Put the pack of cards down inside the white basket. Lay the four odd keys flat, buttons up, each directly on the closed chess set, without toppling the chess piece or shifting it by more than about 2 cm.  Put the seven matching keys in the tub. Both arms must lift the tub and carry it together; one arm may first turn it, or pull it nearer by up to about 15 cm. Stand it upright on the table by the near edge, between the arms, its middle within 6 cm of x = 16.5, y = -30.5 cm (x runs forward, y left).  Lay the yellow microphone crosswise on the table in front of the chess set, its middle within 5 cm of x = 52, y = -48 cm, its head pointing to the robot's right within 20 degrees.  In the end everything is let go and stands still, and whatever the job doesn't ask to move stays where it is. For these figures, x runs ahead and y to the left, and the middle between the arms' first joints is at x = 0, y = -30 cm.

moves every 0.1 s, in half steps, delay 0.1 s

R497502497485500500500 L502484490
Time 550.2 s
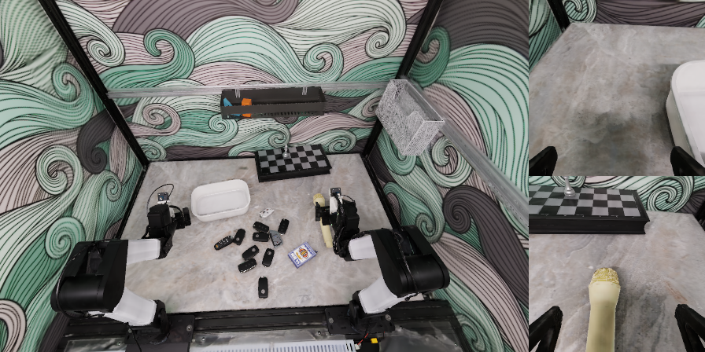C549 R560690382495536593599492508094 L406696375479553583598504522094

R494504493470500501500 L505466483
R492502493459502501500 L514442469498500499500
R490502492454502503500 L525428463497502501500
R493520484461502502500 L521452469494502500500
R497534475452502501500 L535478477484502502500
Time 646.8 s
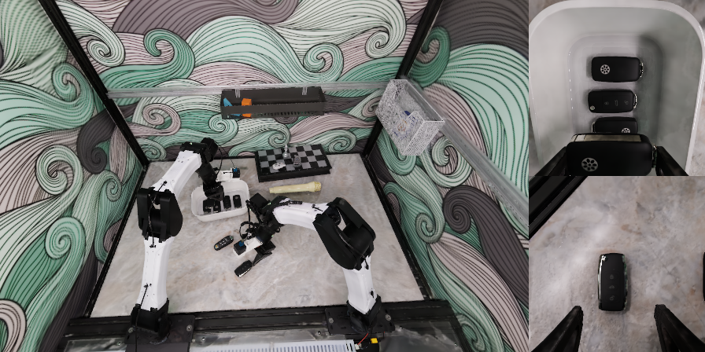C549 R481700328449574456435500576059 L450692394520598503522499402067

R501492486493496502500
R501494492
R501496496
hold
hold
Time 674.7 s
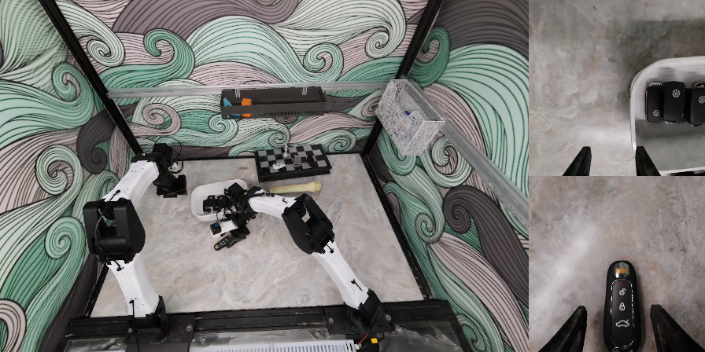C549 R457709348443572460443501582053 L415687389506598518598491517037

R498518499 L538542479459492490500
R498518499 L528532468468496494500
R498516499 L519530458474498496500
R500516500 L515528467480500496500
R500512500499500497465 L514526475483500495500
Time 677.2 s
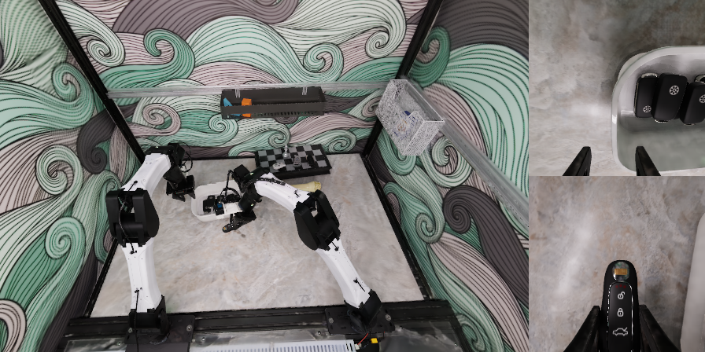C549 R469695360451582470464513592030 L420692387510599500597490522037

R574412559506536485490
R574416559508538486490
R574420559507538488490
R576428558507542488490
R575428560509542488490
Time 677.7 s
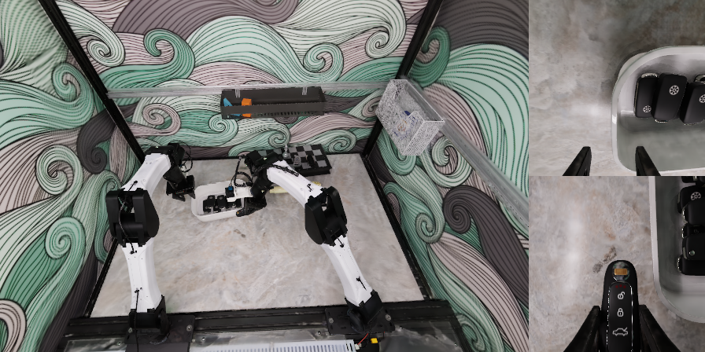C549 R481688372456588481488515598030 L420692387510599501597490522037

R575432560511544489490
R575430561513544490490
R575434561514546491490
R575434566516548491490
R575436566517548494490
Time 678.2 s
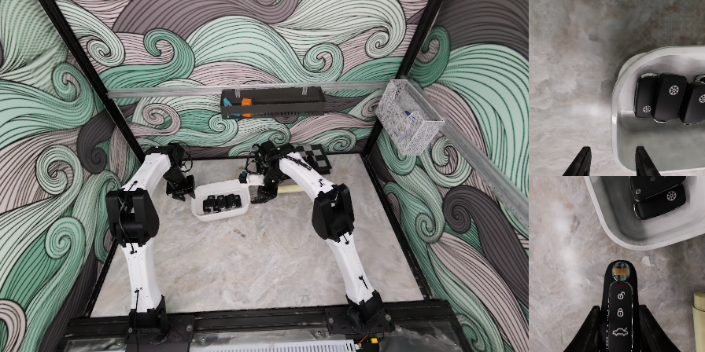C549 R495686383464593494516513598030 L420692387510599501597490522037

R574436570519550495490
R573438572522550498490
R572438573524550499490
R571440575526550499490
R573446572525550501490
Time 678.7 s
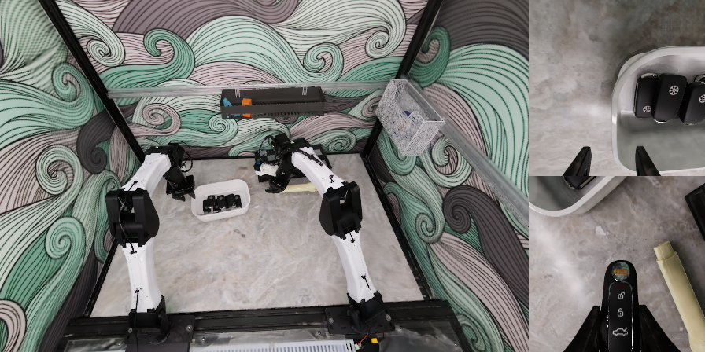C549 R509684395471595508545506589030 L420692387510599501597490522037

R573454572525550501490
R575456572526550504490
R573454576528550505490
R573450578530548505490
R572448580532548506490
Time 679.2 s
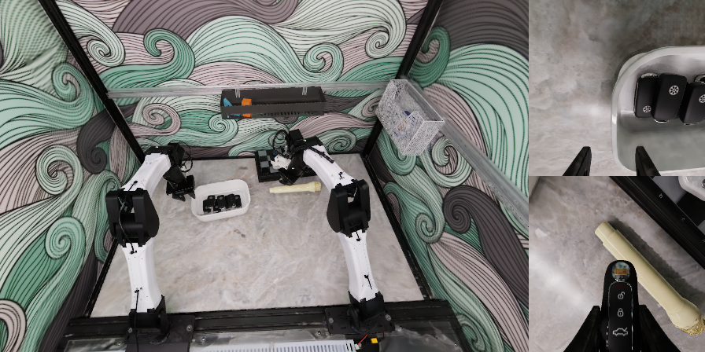C549 R522686407478595522569499572030 L420692387510599501597490522037

R572450580533548509490
R573456578533546509490
R574454579535546509490
R573450582536544512490
R572450584536542512490
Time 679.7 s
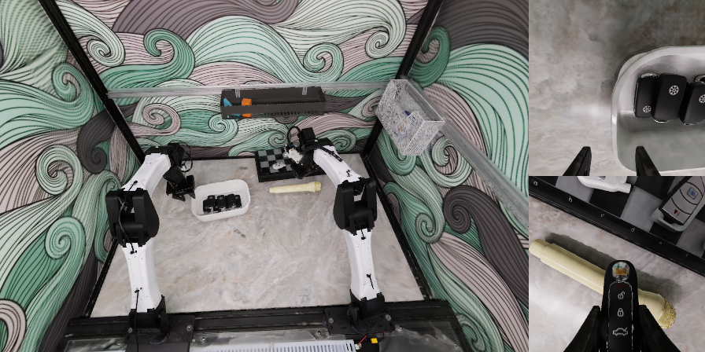C549 R535689418485592536586494550030 L420692387510599501597490522037

R572454584536540512490
R573464582536540512490
R573478582532538512490
R574488580530536512490
R573496582529534514490
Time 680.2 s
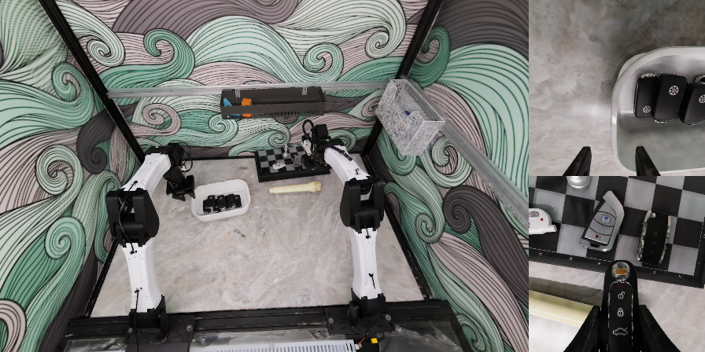C549 R548687430490585551596495528030 L420692387510599501597490522037

R571496582530532512490
R553482568527524508490
R545472565527520508490
R540464563528518506490
R540464563528516506490
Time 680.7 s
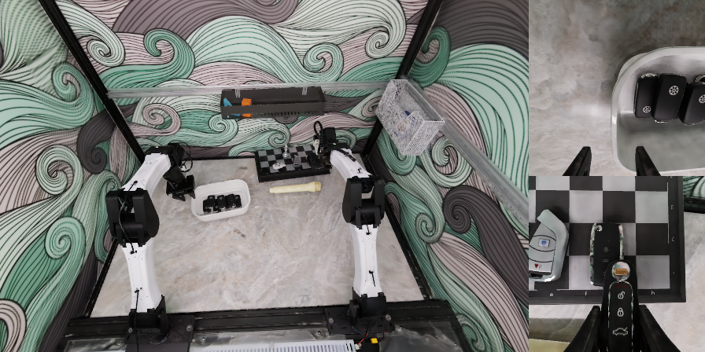C549 R557692438494582557599498514030 L420692387510599501597490522037

R543470555526514506490
R541472548522512504490
R534472544520510504490
R529468541520510504490
R527466541520508504490
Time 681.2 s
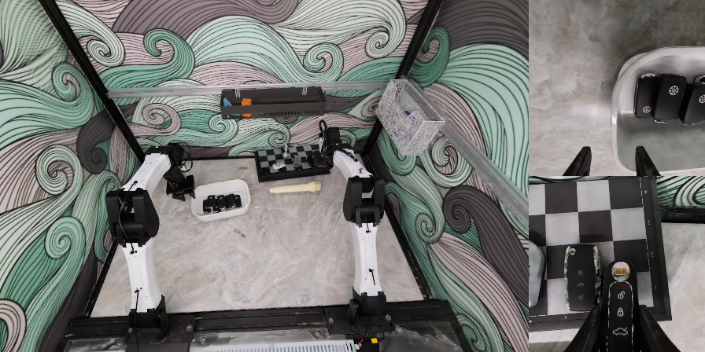C549 R562694443495579560600500508030 L420692387510599501597490522037

R528466539520508504490
R530468540520508504490
R527468536518508503490
R522466532518506503490
R517464528517504500490
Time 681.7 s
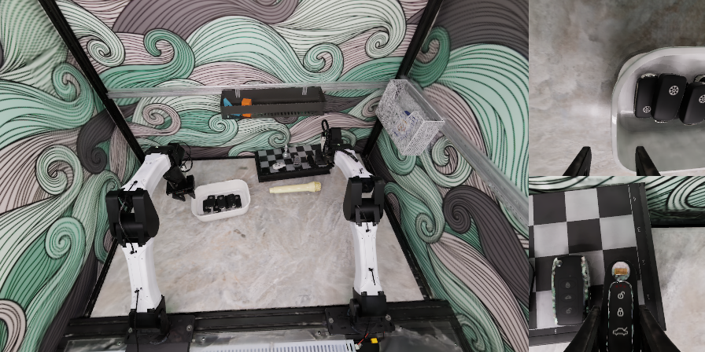C549 R564695445496578562600501505030 L420692387510599501597490522037

R516462526517504500490
R516464526517504500490
R516464526517504500490
R513466522514502501490
R511472515511502500490
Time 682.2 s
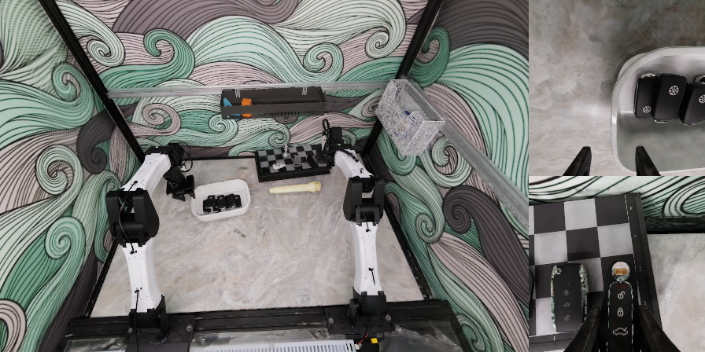C549 R565693447497576565600501504030 L420692387510599501597490522037

R505478509506500500490
R500484504
R497488501
R498492499
R497498497
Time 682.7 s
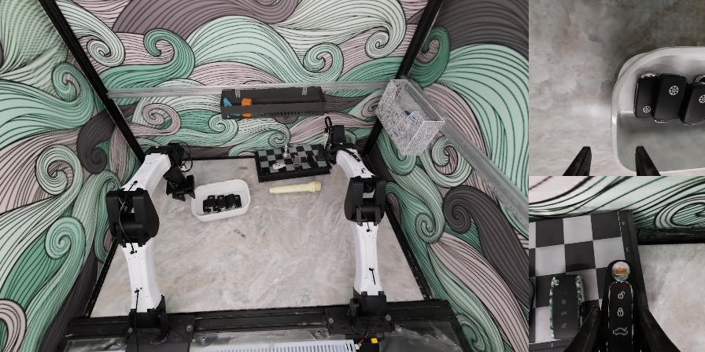C549 R566691449497574568600501503030 L420692387510599501597490522037

R497498497
R499498497
R497498497
R497498497
hold
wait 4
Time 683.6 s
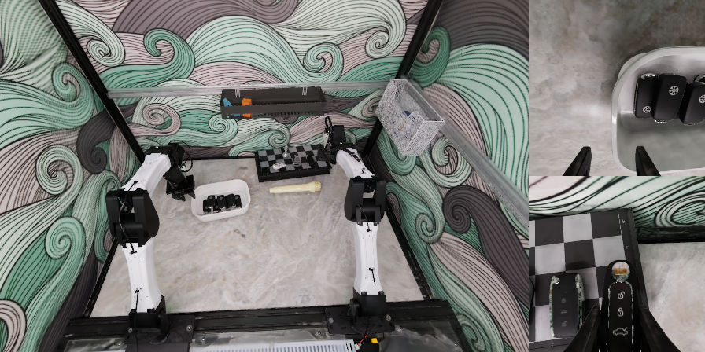C549 R566691448497574567600501503030 L420692387510599501597490522037

hold
R499514508
R497532514503500499490
R497544518
R499558519
R502566516
R501566513
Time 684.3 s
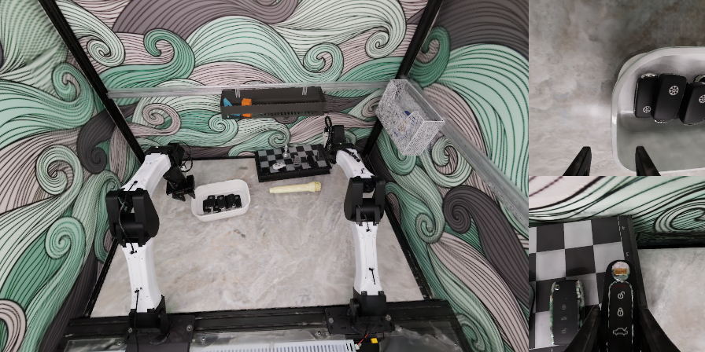C549 R566692450497573569600501503030 L420692387510599501597490522037

R502554511
R500542511
R500534511
R501532509
R502536507
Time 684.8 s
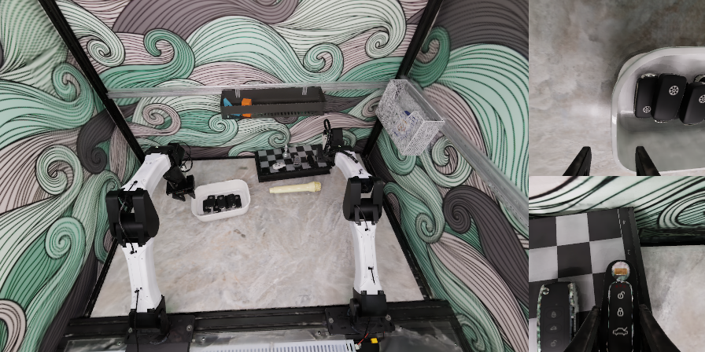C549 R566695451497573568600501503030 L420692387510599501597490522037

R502538507
R500538506497500501514
R501536503497500501513
R500522500497500501510
R500508500
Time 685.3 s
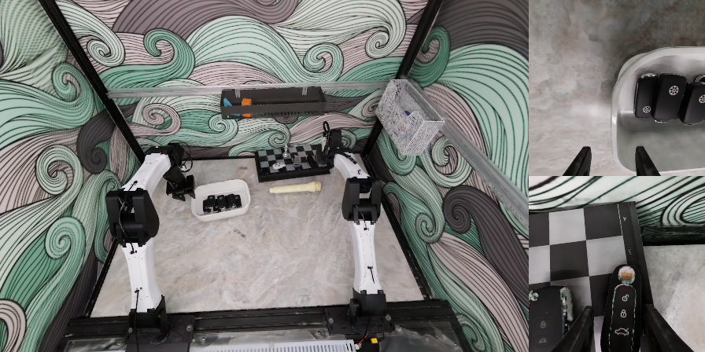C549 R566699452497573568600501503042 L420692387510599501597490522037

R499504497
R499506497
R501482487
R501458477
R501418460
R501372447
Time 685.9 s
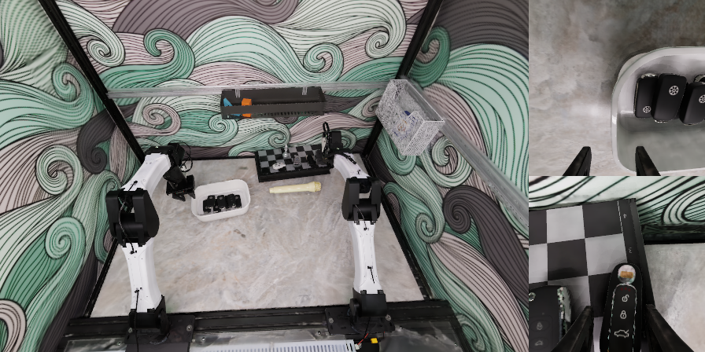C549 R566701450497575566600501503042 L420692387510599501597490522037

R501364460
R501340460509500499500
R499348448
R480384436
R461402435494498500500
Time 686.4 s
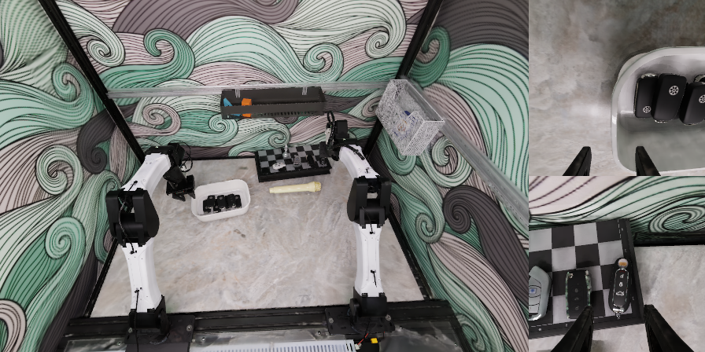C549 R566680445497573568600501503042 L420692387510599501597490522037

R437434437494496500500
R418464436491496501500
R414488434489496502500
R421494439490498503500
R428492442493498502500
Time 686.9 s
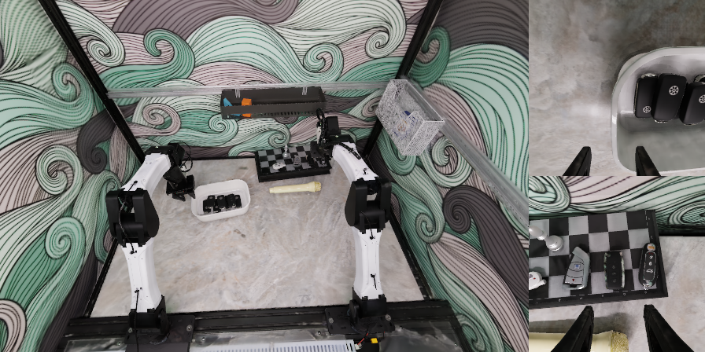C549 R551676435493577564600501509042 L420692387510599501597490522037

R433486446495500502500
R432480450499500502500
R429478451499498502500
R429480451499498504500
R429480455500498504500
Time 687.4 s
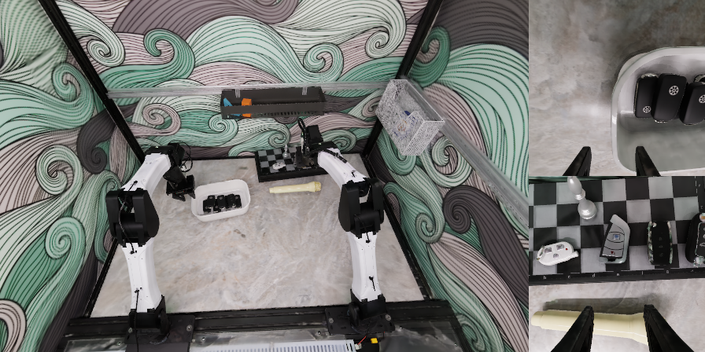C549 R535682426491581558599502513042 L420692387510599501597490522037

R430484453499498504494
R430484453499498504494
R430484453499496504500
R431488451499498504500
R431490451497498503500
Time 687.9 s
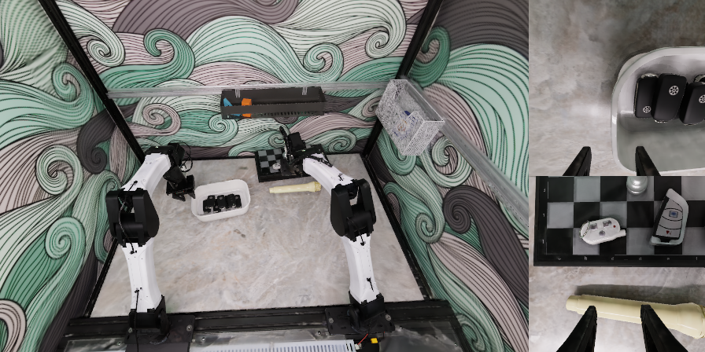C549 R519687419487584553598504518037 L420692387510599501597490522037

R431490451497498503500
R430492453497498503500
R433500452495498502500
R434506450493498502500
R434514450491498501500
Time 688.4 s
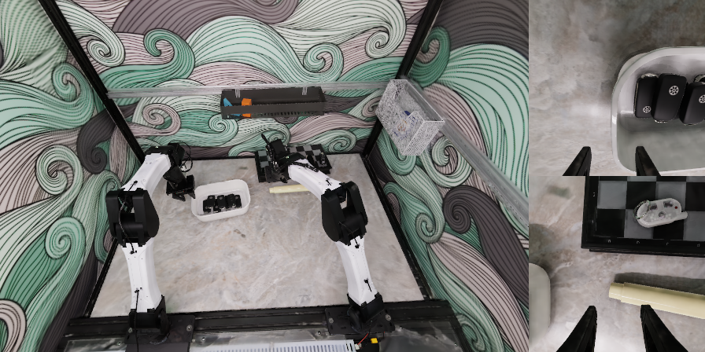C549 R503687411482584552597507523037 L420692387510599501597490522037

R434520450489498500500
R435524453489500500500
R458518464490502498500
R465510469493502497500
R472504474494502498500
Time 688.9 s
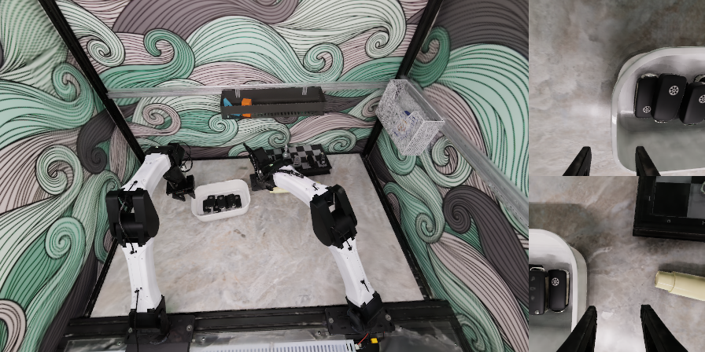C549 R490691404478585547596510527037 L420692387510599501597490522037

R471502476
R475506475494502498500
R485506479495502496500
R490504481495502496500
R493502484495504496500
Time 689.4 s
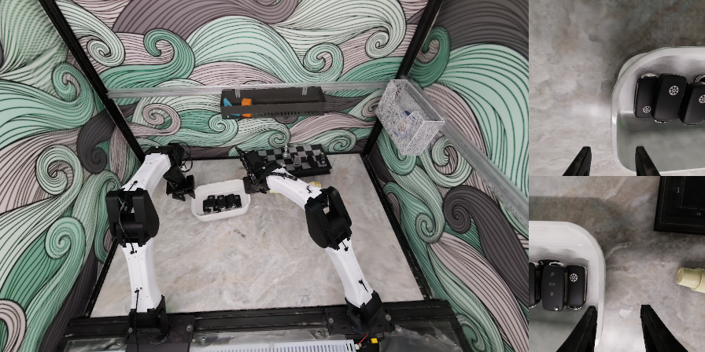C549 R484692401477586546596511527037 L420692387510599501597490522036

R491500486495502496500
R488502482495502496500
R488504480495502496500
R491504479496502494500
R496504483496502494500
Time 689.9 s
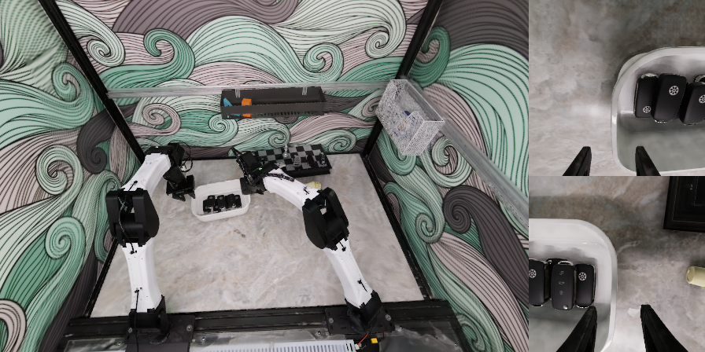C549 R481692399477586546595511527037 L420692387510599501597490522036

R501502487496502494500
R506502491496502494500
R507502492496502494500
R508502490496504494500
R508502490496502494500
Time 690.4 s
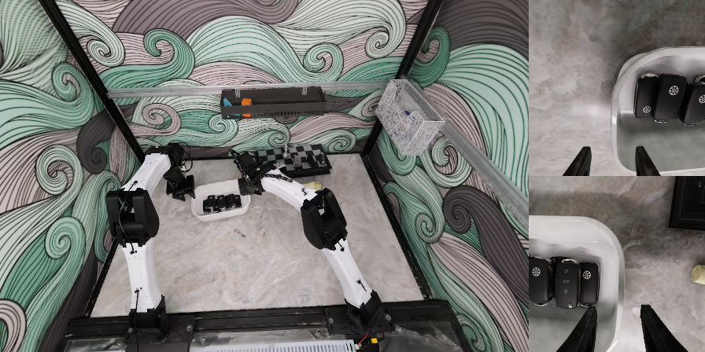C549 R480692399477586545596511527037 L420692387510599501597490522036

R507502492
R502502494
R501502496
hold
hold
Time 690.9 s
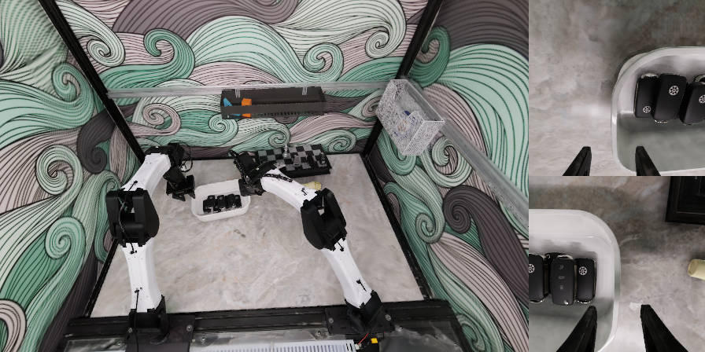C549 R481692398480587544596509527037 L420692387510599501597490522036

hold
hold
R491520505501502503500 L503524499
R486542509 L505546498500502500500
R484554513 L505560498
R487560512 L504558500
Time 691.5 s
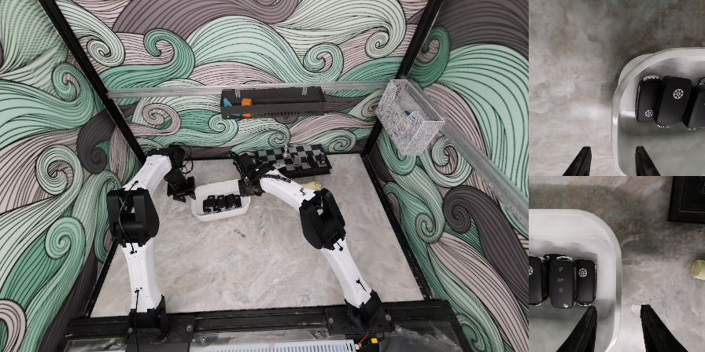C549 R479696398479587544596510526037 L420697386510599499597490522036

R494548510 L506542507
R496534509 L505536504
R497522507 L506532502
R500520506 L505530498
R501518503 L506524496
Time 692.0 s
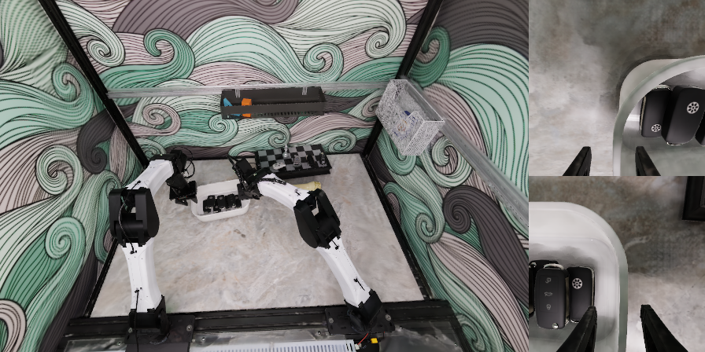C549 R478701400479587545596510526037 L420701387510599502597490522036

R504518501 L505520493
R504518500 L505518493
R504518500 L506518491
R505518498 L506518491
R505518498 L506516491
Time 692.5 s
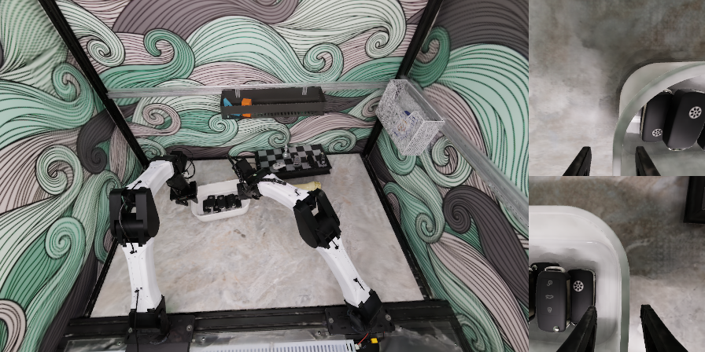C549 R478702400479587545596510526037 L421703387510599502597490522036

R504514500 L504510495
R502506501 L503502497
R501500503500500500463 L500498500500502500463
R500498500500500500463 L500498500500502500463
R500498500500500500485 L500498500500502500485
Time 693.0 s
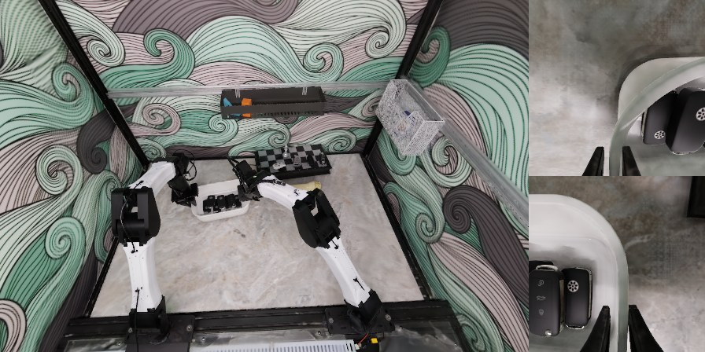C549 R478703400479587545597511524005 L422704386511599500597489522005

R501498498501496498495 L497498501501502503495
R501498498501496498495 L497498501501502503495
R501498498501496498495 L497498501501502503495
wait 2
R501490498 L497490501
R501482498 L497480501
R501468498 L497468501
R501454498 L497454501
R501442498 L497442501
R502432501 L499434504
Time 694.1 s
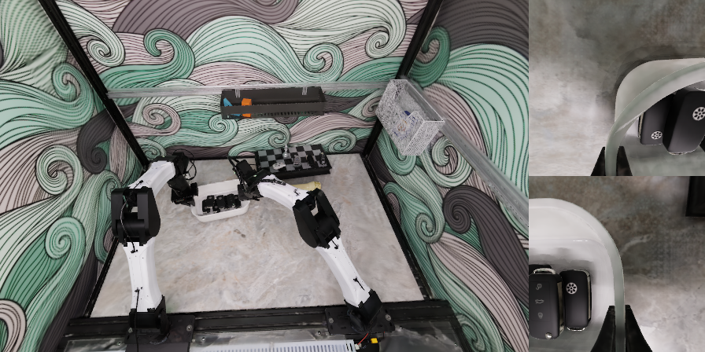C549 R478702400479587544596512524005 L421702386510599499597490522005

R504434500 L499438502
R505436498 L500442500
R504450495 L501456498
R504458495 L501464498
R505464498 L502470501
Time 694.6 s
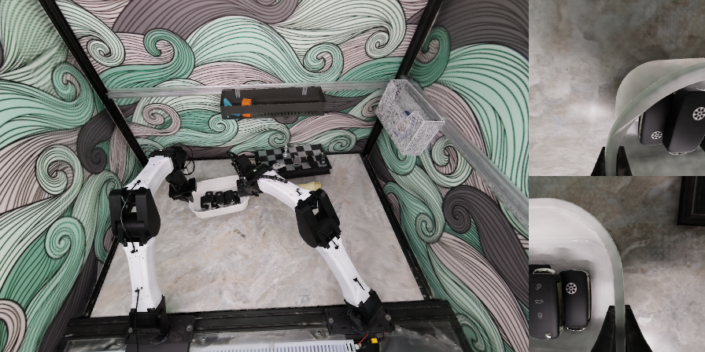C549 R478697400479587544596512523005 L421697387510599499597490522005

R505464498 L502470501
R504464500503496497495 L501470503
R504468500503496497495 L501474503
R504472500 L501480503
R504478500503496497495 L501484503
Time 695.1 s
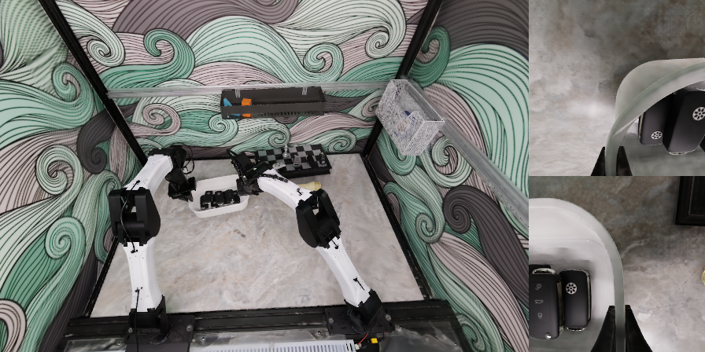C549 R478695400479588543596512524005 L421695386510599498597490522005

R502480501 L500486504
R501482503505496498495 L498486506506502500495
R499484502 L498488506506502502495
R499488502 L496490505506502502495
R497494501 L496494505
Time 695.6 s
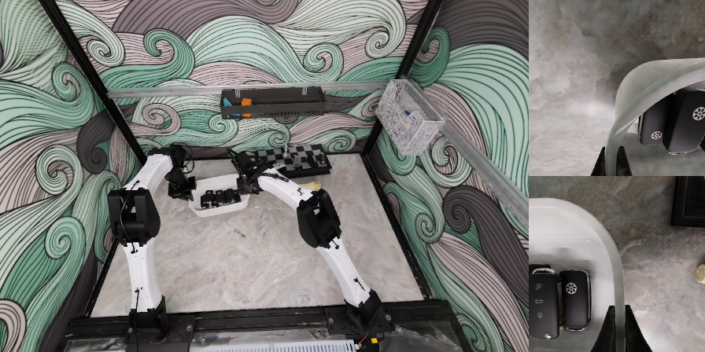C549 R479693400480587544597510524005 L422693386511599500597489522005

L495500502
R496504499 L495504502
R496506499 L495506502
R496506499 L495504502
R496506499 L496504500
R496506499 L496504500
R497506497 L496504500
R497506497 L494504498
R497506497 L494504498
R497506497 L496504499
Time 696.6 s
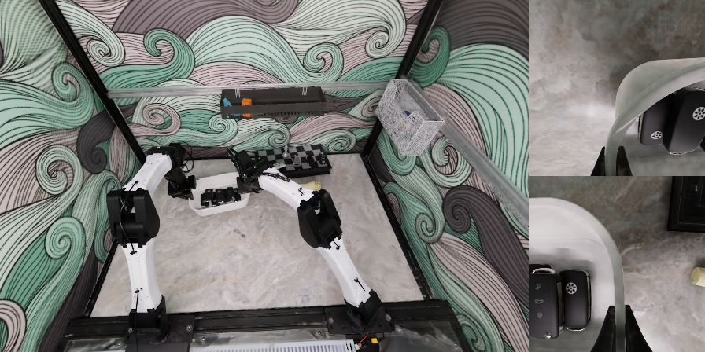C549 R479692401480587546597510524005 L422692387511599501597489522005

R497506497 L496504499
R497506497 L496504499
R507504483 L506502485
R514502469498500499495 L513500473
R528496451 L526496456500504500495
R533482442500504500495 L532486450
R540476436502506501495 L538480446
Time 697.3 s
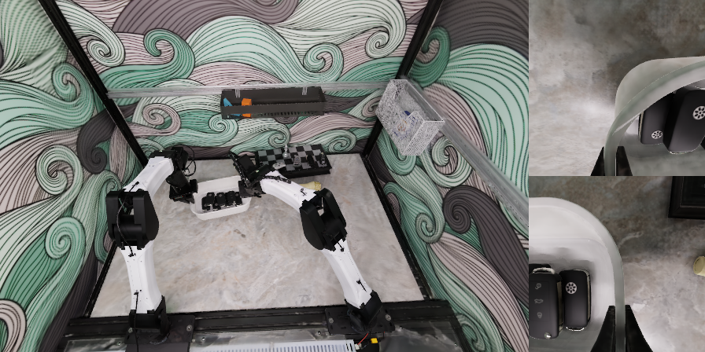C549 R482693394479587544596511524005 L425694381511599499597490521006

R544476431504506500495 L541480445504504500495
R546482428503508499495 L544486442
R544488425500508500495 L542490441503504499495
R543492424500508500495 L540492441
R543494422500508500495 L541494439500504500495
